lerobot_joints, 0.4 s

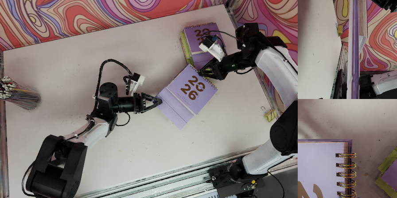R joints -11 108 85 -60 -41 -39, 387 -272 127, 22 63 -75, 55 -72 -44, 15. L joints -32 124 63 43 67 -66, 318 -74 109, -17 -98 -10, -14 -8 99, 47. Camera 142 4 790, 28 -7 -96, -25 -97 0
{"right_j1.pos": -11.3, "right_j2.pos": 108.4, "right_j3.pos": 84.9, "right_j4.pos": -60.5, "right_j5.pos": -41.0, "right_j6.pos": -39.2, "right_grip.pos": 15, "left_j1.pos": -32.4, "left_j2.pos": 123.6, "left_j3.pos": 62.6, "left_j4.pos": 43.4, "left_j5.pos": 67.4, "left_j6.pos": -66.3, "left_grip.pos": 48}

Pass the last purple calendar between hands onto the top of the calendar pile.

{"right_j1.pos": -11.3, "right_j2.pos": 108.4, "right_j3.pos": 84.9, "right_j4.pos": -60.5, "right_j5.pos": -41.0, "right_j6.pos": -39.2, "right_grip.pos": 0, "left_j1.pos": -33.2, "left_j2.pos": 123.7, "left_j3.pos": 62.9, "left_j4.pos": 44.6, "left_j5.pos": 65.6, "left_j6.pos": -66.7, "left_grip.pos": 33}
